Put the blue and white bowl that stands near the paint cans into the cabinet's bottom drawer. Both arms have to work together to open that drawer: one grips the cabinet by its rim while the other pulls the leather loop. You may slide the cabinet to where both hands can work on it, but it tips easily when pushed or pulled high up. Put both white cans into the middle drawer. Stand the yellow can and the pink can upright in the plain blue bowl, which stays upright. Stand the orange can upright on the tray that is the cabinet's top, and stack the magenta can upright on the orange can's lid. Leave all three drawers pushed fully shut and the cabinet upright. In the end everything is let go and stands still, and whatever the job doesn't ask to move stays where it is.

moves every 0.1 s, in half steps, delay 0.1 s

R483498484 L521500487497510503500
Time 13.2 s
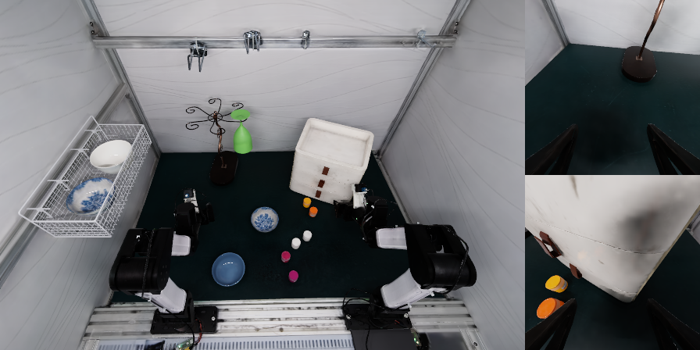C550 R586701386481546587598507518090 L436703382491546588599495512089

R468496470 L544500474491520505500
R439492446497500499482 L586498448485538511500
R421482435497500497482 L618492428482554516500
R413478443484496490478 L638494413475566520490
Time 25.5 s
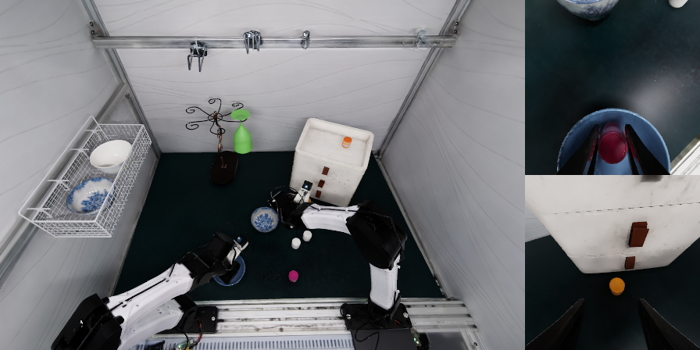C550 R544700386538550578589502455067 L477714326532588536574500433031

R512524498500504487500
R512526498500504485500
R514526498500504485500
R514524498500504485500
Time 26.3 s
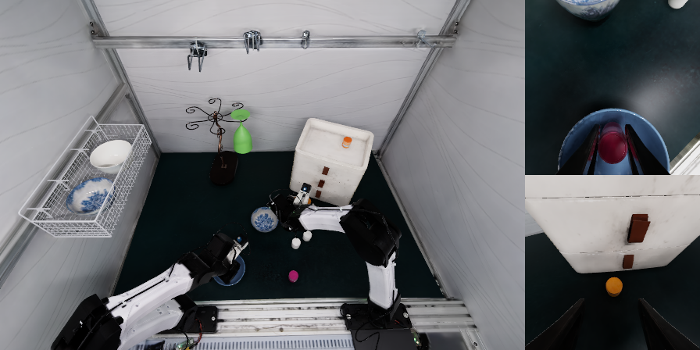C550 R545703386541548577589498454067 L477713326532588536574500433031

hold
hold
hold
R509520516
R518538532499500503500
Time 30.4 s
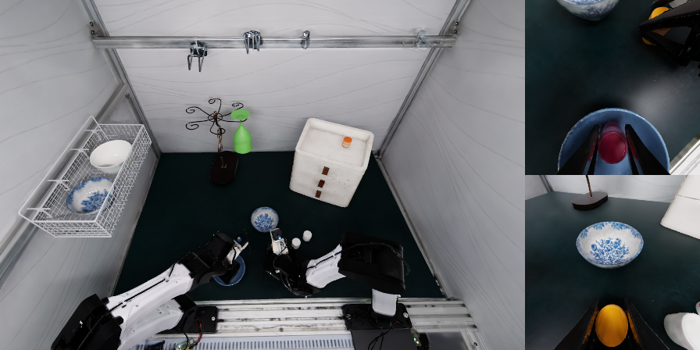C550 R512715346473549583595498532031 L477713325532588536575500433031

R513502500
R512502498
R513502500
R512502498
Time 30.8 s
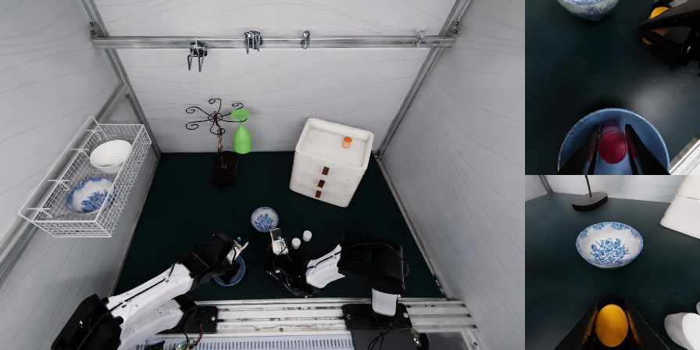C550 R512714346473548583595499531031 L477713325532588536575500433031

R512502498
R512502498
R510502499
R508502500
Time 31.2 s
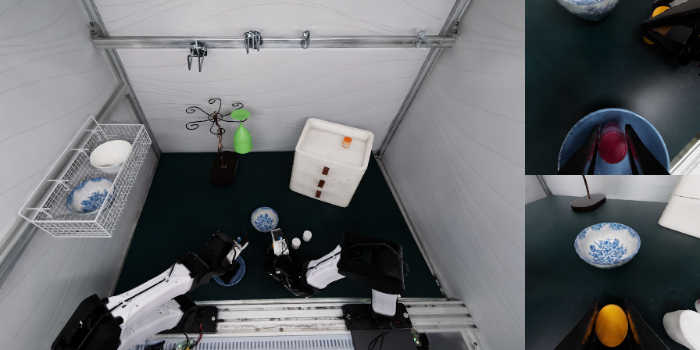C550 R512714346474547584595500530031 L477713325532588536575500433031

R506502500
R506502500
R504502501
R504502501
R504502501
R504502501
R504502501
R504502499
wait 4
R502502499499500498522
R500500500499500498522
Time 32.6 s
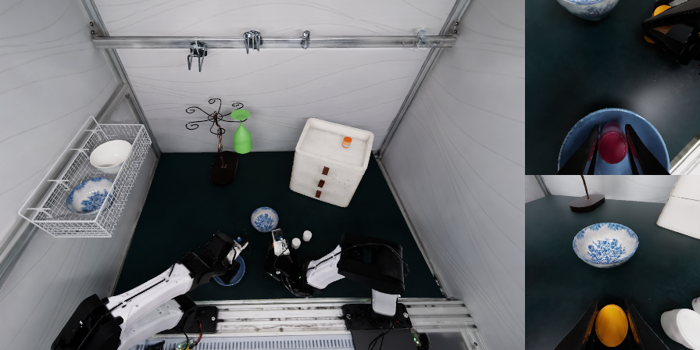C550 R513714346475547584596499529032 L477713326532588536575500433031

R500500500500500500520
R487486504502500508500
R479480507504500513500
R479480507504500513500
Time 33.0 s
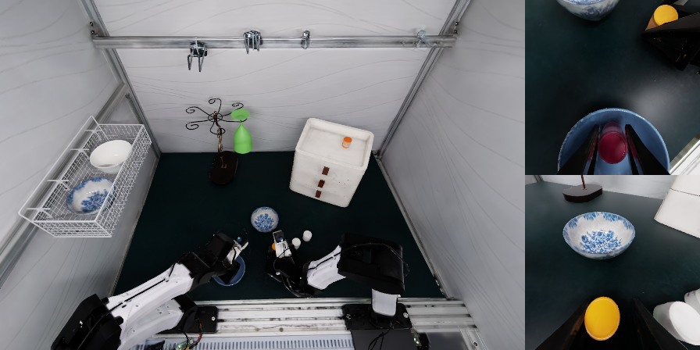C550 R516717345478551583595493529052 L477713326532588536575500433031

R486466490504500511500
R494452473503500510500
R506432471502500508500 L501500502502500499514
R522422476 L501500502502500499512
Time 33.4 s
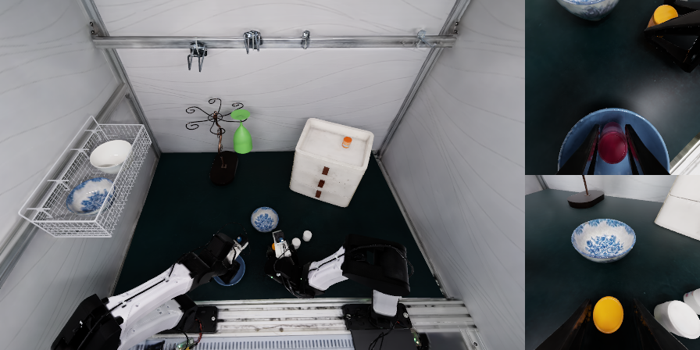C550 R514713343475548584595497530052 L477713326532588536575500433031

R554410506 L500500500500500500511
R577404526498502494500
R591394545497498490500
R594396552494492487500
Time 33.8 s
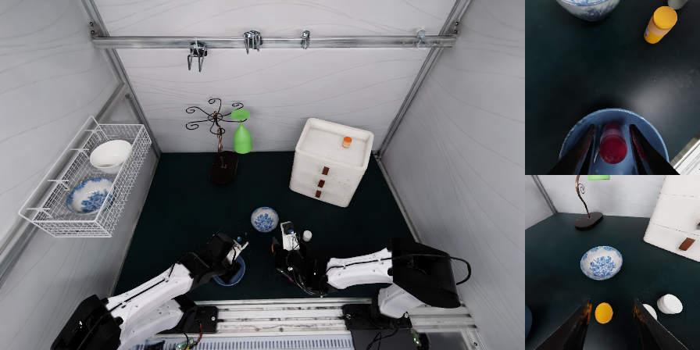C550 R520694346474543586596503527052 L477713326532587536575500433042

R589406550490478482500 L499480496
R582410548487468479500 L496460495
R572408551483450480500 L498448494
R564408551481432481500 L498452492495502506500
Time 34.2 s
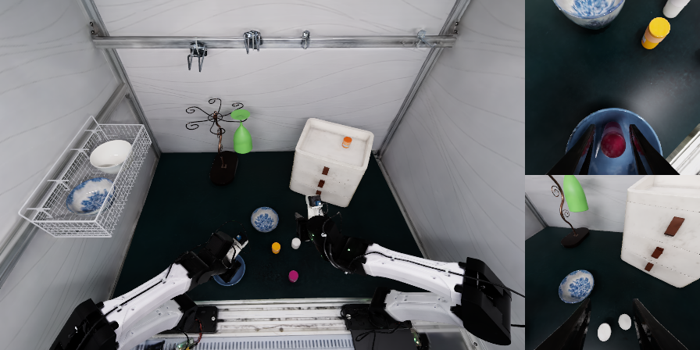C550 R540674358477544587597501526052 L477709326534586538575500433042

R562418552479418479500 L523472499484512517500
R552428547479406481500 L549484510475520529500
R545440545478396484500 L589486531468532539509
R541454546476392489500 L608484544466538546509
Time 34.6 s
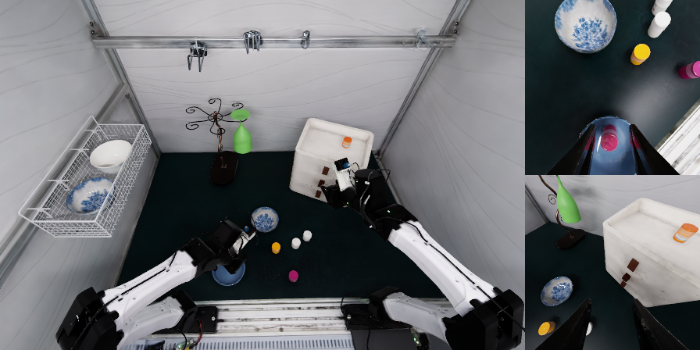C550 R560656375466552578590494544052 L485701330531590531570500429044

R543468545477392493500 L613474546468542546511
R545476543479396498500 L603472541468544546506
R536492529480406504500 L571482520468538546500
R528504514482418508500 L543492503468534546500
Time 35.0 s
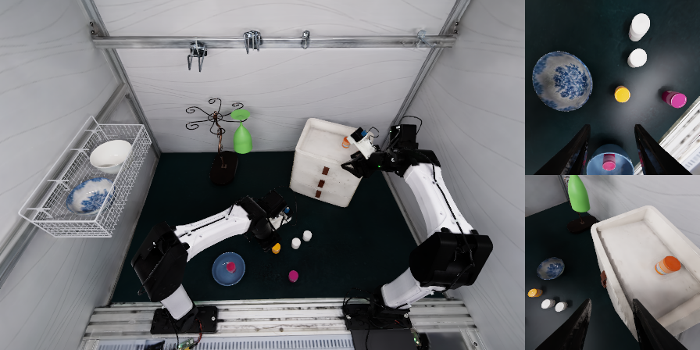C550 R577649394446563556566491574052 L509695343519597515555502416057

R502522487483436512500 L507512483472524538500
R486530475483450514500 L488526476478516530500
R467538462484466515500 L472540471482508524500
R464534471489478518500 L473546475485506519500
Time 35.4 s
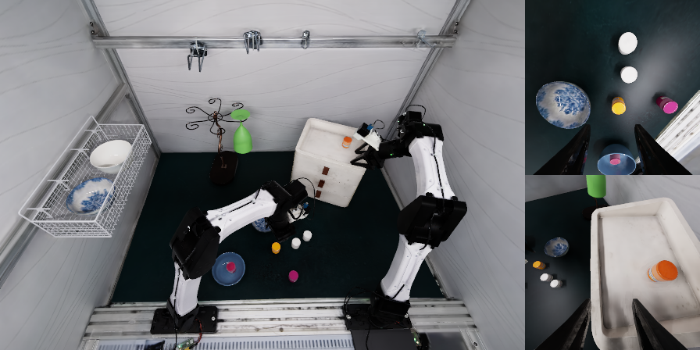C550 R584653400436568536544494590052 L517694345509599506545501411057

R466532479493486517500 L479540481490504514500
R466526485497490516500 L481540481492504513500
R470508491500494515500 L482536483491504511500
R476508489496496514500 L482532483491504511500
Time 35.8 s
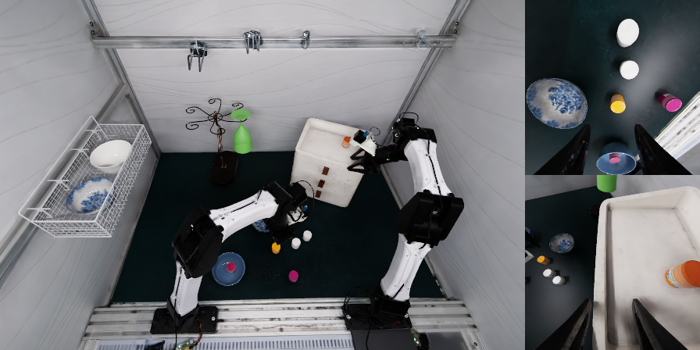C550 R582659399433567532539495592052 L516697345507600504545501411057

R479504488492496513500 L483528484491504511500
R481504487491498511500 L482528483491504511500
R481504485489498512500 L482528483491504511500
R481504485489498512500 L482528483491504511500
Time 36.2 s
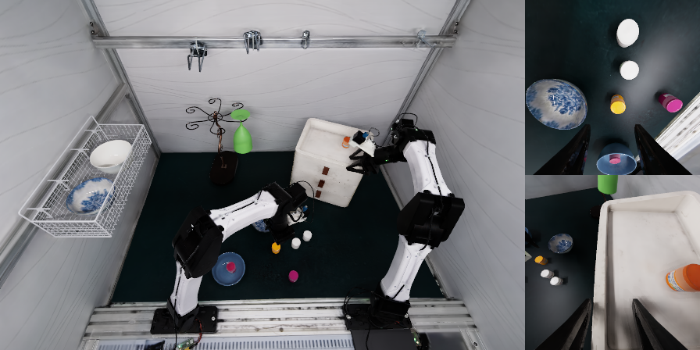C550 R581659399433566532538494592052 L516697345507600504545501411057

R480504483489498512500 L483524484491504511500
R483504486489498512500 L488516487494502508500
R488504487490498509500 L491506492
R493504490492500507500 L494500494
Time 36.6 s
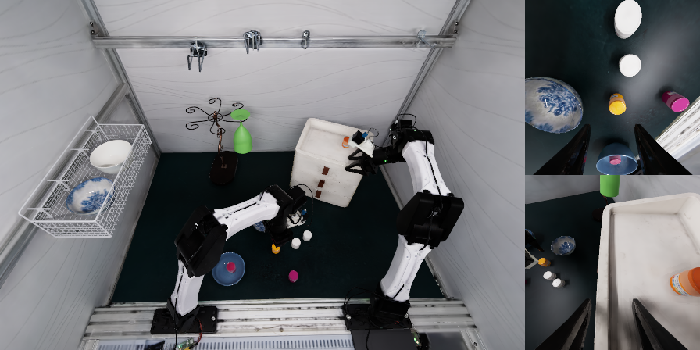C550 R580659398430565531537496593052 L515700343503600501543500410057

R496504493495500504500 L497498497
R499504496 L499496498
R501504497
R501506497 L500496500
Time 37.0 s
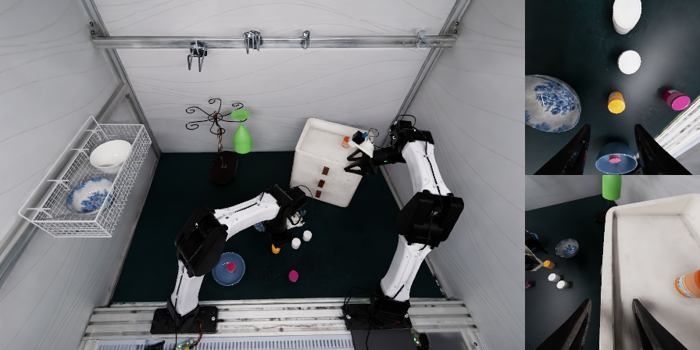C550 R579659397429563530537498593052 L514701343502600500543499410057

R501506497 L501496502
R501506497 L501496502
R501506497 L501496502
R501506497 L501496502
R502506499
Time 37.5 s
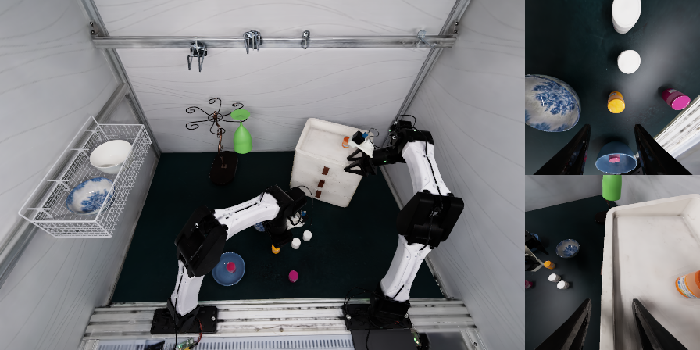C550 R579659397428563529537499593052 L514701342502600500543499410057

R502504499 L501496502
R504504499 L501496502
R504504499 L501522496
R502504499 L500548492
R504504499 L501574489500498500500
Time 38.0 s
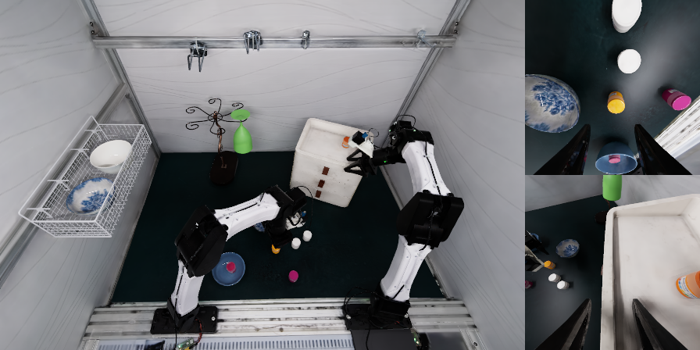C550 R579659397428563529537499593052 L514702342501600500543499410057

R504504499 L508584493
R502504499 L516572503505496494500
R502504499 L518566509505496494500
L516548512505496494500
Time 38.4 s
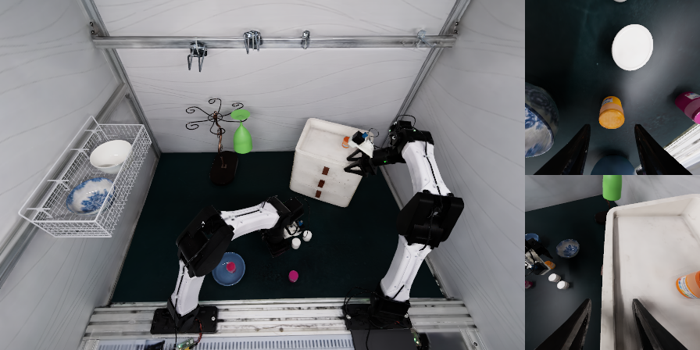C550 R579659397428563529537499593052 L512713339500600499543499410057

L513536508503498495500
L511524507503498497460
L508520504502498499460
L505518503500498500462
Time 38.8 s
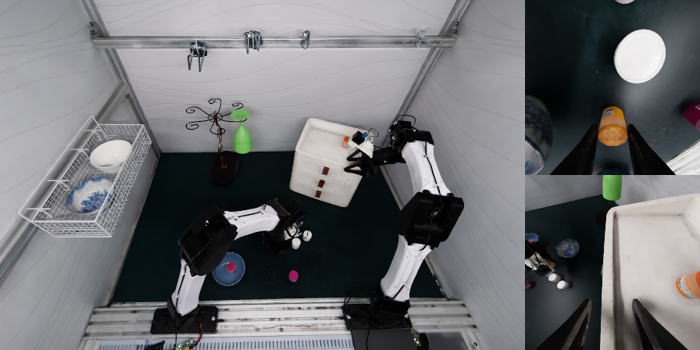C550 R579659397428563529537499593052 L513716340502600501544500410035

L503518501498498501469
L502518499498498501469
L502518499498498501469
L502498499
L502478499499502503490
L489464493499498503490
L477452486500494500490
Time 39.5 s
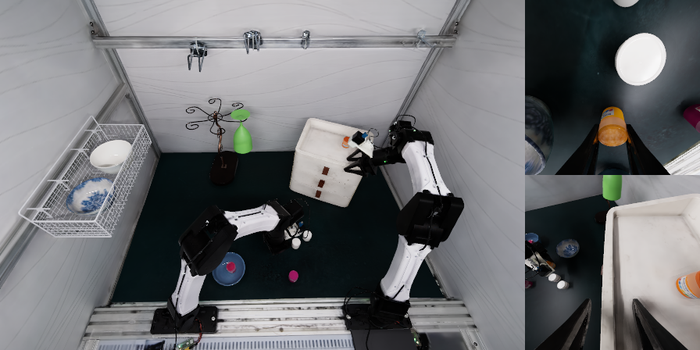C550 R579659397428563529537498593052 L513716340502600501544500410032

L441436464500484500490
L406418446503476497490
L375408428503468497490
L362410428503462497490
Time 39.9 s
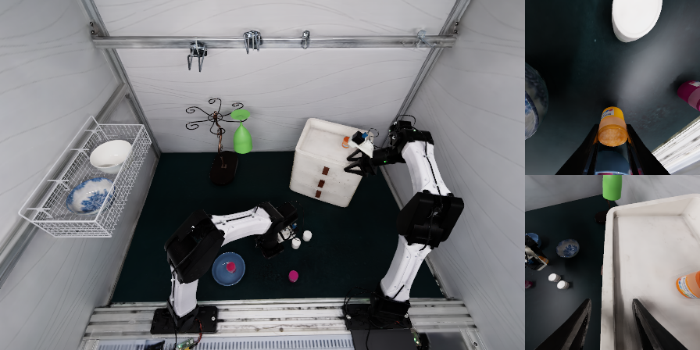C550 R579659397428563529537498593052 L504710334501600500549499413032

L358434427501460497490
L354456422500460500490
L367476422499464503490
L382484430499468503490
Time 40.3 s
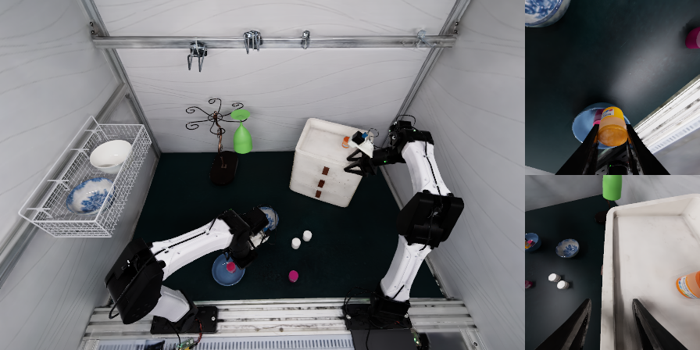C550 R579659397428563529537498593052 L482700322503600502565500424032

L417488450499476503490
L439492465499484503490
L463492476499490503490
L474494483499494503490
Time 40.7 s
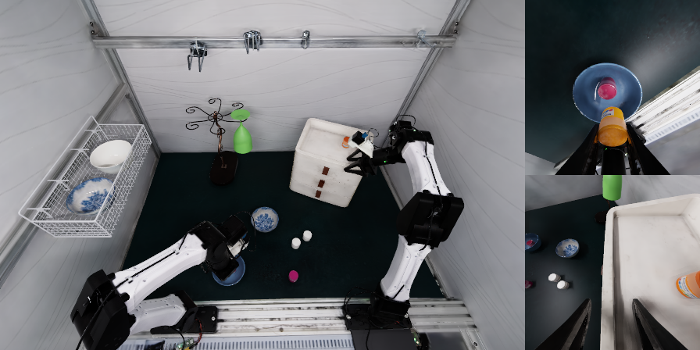C550 R579659397428563529537498593052 L470699315502600502574500433032

L484492488
L487494493
L488494495
L490492495
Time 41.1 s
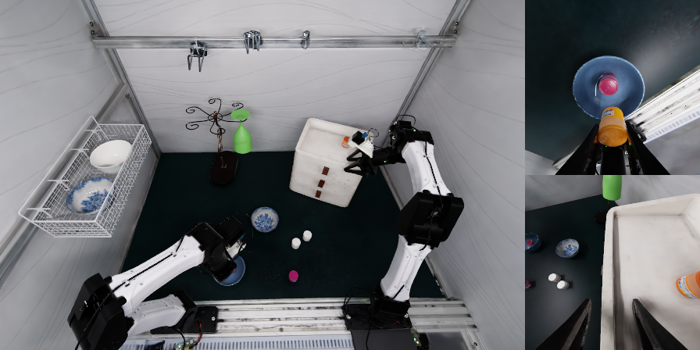C550 R579659397428563529537498593052 L468699314502600501575500434032

L490494495
L492494496
L493496498
L496498499
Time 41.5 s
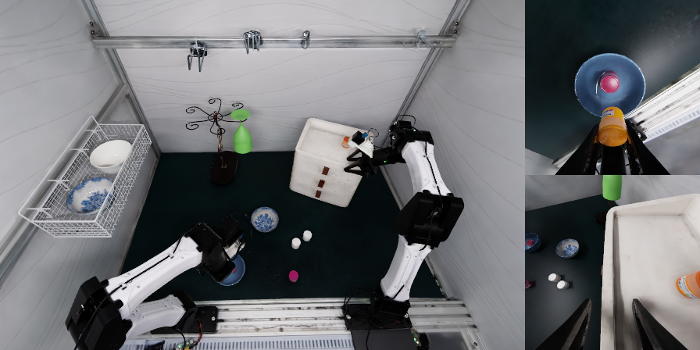C550 R579659397428563529537498593052 L468699313502600502575500434032

hold
hold
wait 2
L501518502501498497490
L501534502
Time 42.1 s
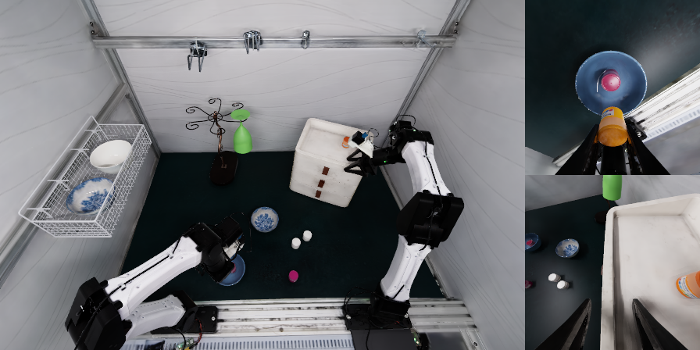C550 R579659397428563529537498593052 L467699313501600502576500435032

L501548504501496497490
L507546508
L513540515505496494490
L516536518505498496490
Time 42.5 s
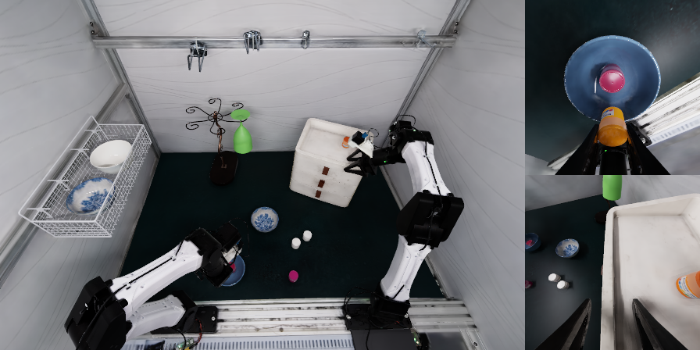C550 R579659397428563529537498593052 L465705311500600500576500436032

L516532518505498496490
L512528513
L512520511
L509514510
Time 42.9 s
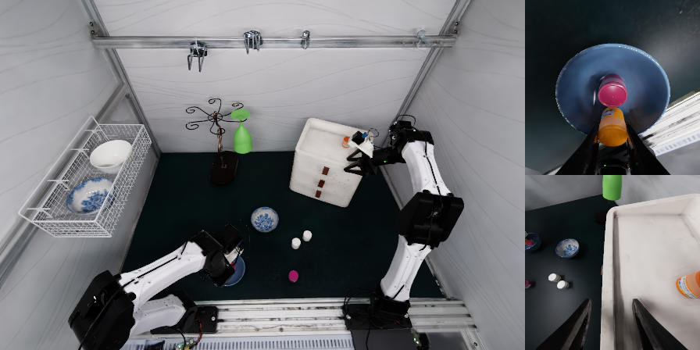C550 R579659397428563529537498593052 L466710313501600502577500436032

L506508506
L506506505
L505506503
L503506503
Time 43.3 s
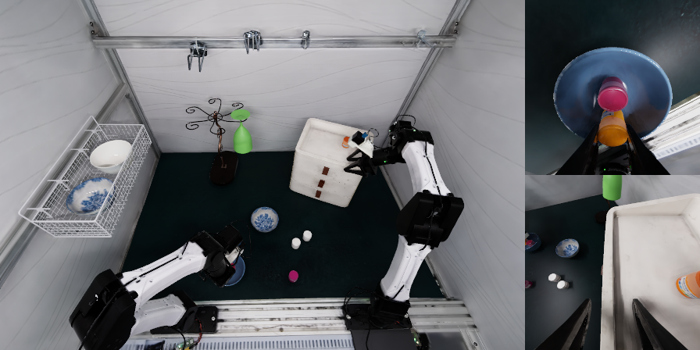C550 R579659397429563529537498593052 L467711313501600502577500436032

L503504501
hold
hold
hold
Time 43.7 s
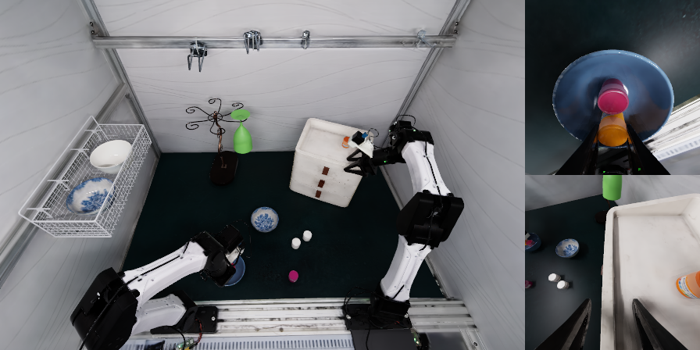C550 R579659397429563529537498593052 L467711314501600502577500436032

L500500500498500501514
L500500500498500501512
L500500500500500500511
hold
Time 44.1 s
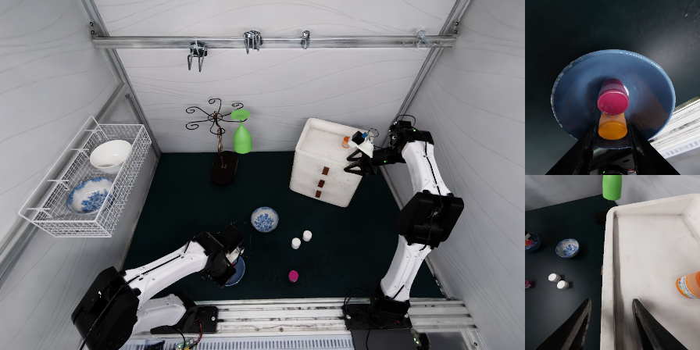C550 R579659397429563529537498593052 L467712314501600502577500437043

hold
hold
L500476500
L500452500
L504440507
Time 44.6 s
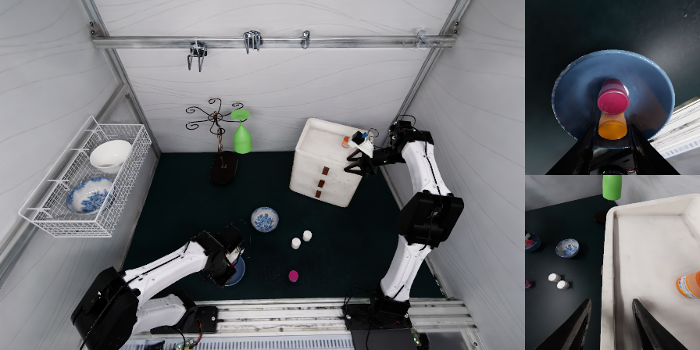C550 R579659397429563529537498593052 L467711314501600502577500437043

L509436514501500496500
L519448547503498491500
L528456575507496483500
L545460618513496473500
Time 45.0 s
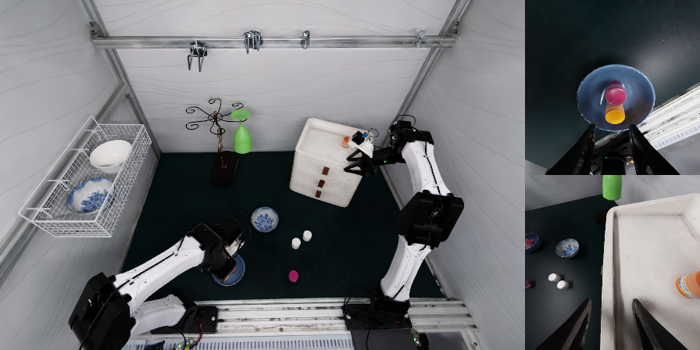C550 R579659397429563529537498593052 L468702318504600505579500439043

L564458645520500462500
L577456667526502454500
L584454675529504451500
L584456675531504451500
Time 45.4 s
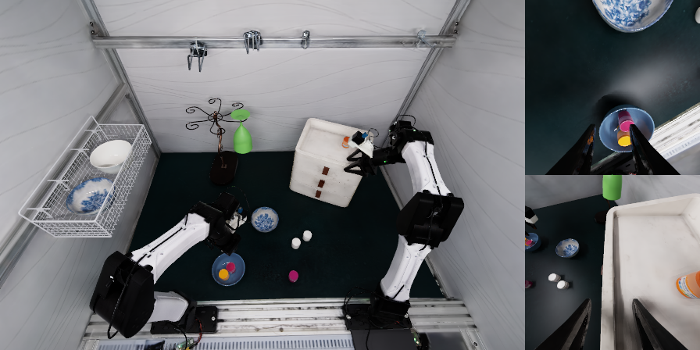C550 R579659397429563529537498593052 L474698339517598511582492444043

L584456675531504451500
L576460656529504458500
L569462640526504463500
L556474606521506473500
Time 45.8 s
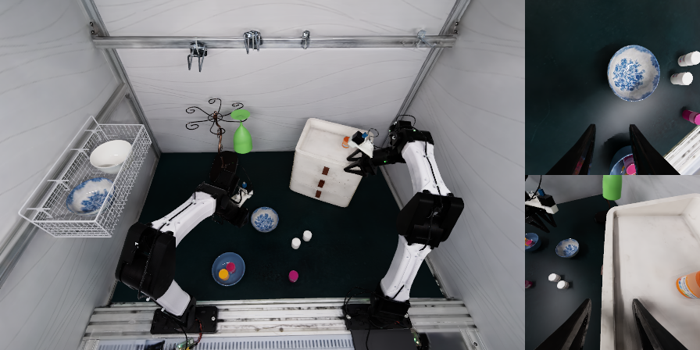C550 R579659397429563529537498593052 L484695363534592521581483444043

L546486580515506481500
L535502552510506486500
L530512537509504489500
L525508528510504491500
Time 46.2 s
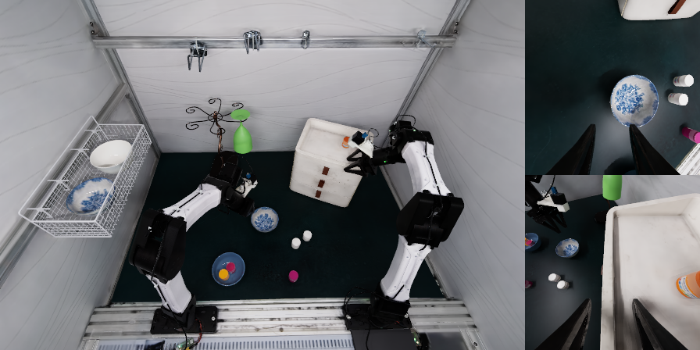C550 R579659397429563529537498593052 L489696373540588525580480443043

L522506523508504491500
L517506516505504494500
L514508510503502495500
L513506508503502495500
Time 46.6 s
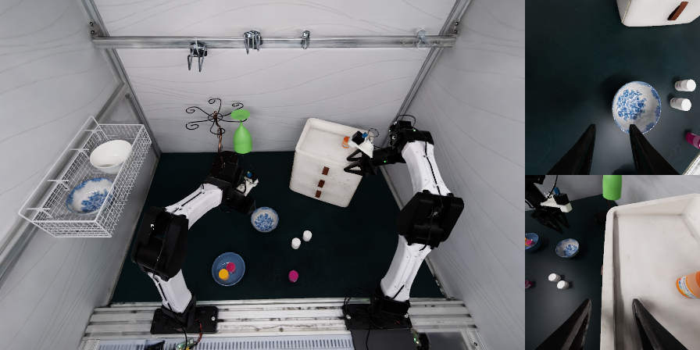C550 R579659397429563529537498593052 L490696375541587527580481443043

L511504509503502495500
L511504509503502495500
L511504507503504495500
L510504505
